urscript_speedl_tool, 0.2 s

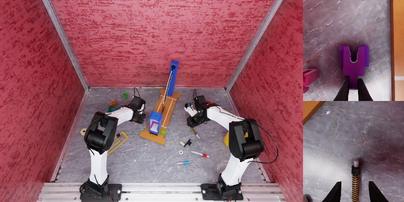R 273 838 509, -13 96 25, 88 0 47, 41. L -75 866 560, 14 90 40, 92 3 -39, 13. Camera 893, 1 77 64, 100 -1 0

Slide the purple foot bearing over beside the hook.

speedl(in_tool([0.000, 0.000, 0.000, 0.00, 0.00, 0.00]), a=5) # right
rq_move(135) # right
speedl(in_tool([-0.002, 0.001, -0.001, 0.00, 0.00, 0.00]), a=5) # left
rq_move(255) # left
